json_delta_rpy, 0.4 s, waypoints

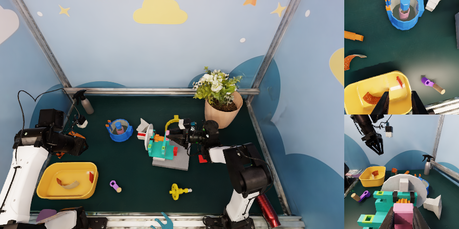R 337 -55 201, 14 99 0, 99 -14 2, 26. L 259 306 229, 41 -11 -91, -25 -97 1, 32. Camera -117 -63 898, 63 0 -77, 0 -100 0

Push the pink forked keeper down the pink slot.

{"right": {"position": {"x": 0.0, "y": 0.0, "z": -0.5}, "grip": 0.42}, "left": {"position": {"x": -0.1, "y": 0.0, "z": -0.1}, "rotation": {"roll": 0.0, "pitch": 0.1, "yaw": 0.0}}}
